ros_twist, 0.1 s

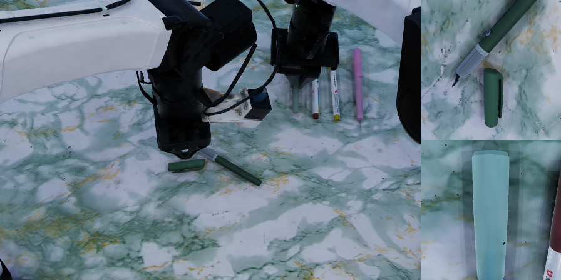R 413 -87 17, 0 0 -100, 1 -100 0, 10. L 243 79 81, 1 0 -100, -97 -24 -1, 39. Camera -109 9 707, 49 5 -87, 10 -100 0

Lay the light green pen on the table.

right_twist: {linear: {x: 0.000, y: 0.000, z: 0.000}, angular: {x: 0.00, y: 0.00, z: 0.00}}
right_gripper: {position: 0.000}
left_twist: {linear: {x: -0.002, y: 0.007, z: 0.003}, angular: {x: 0.00, y: 0.00, z: 0.00}}
left_gripper: {position: 0.040}
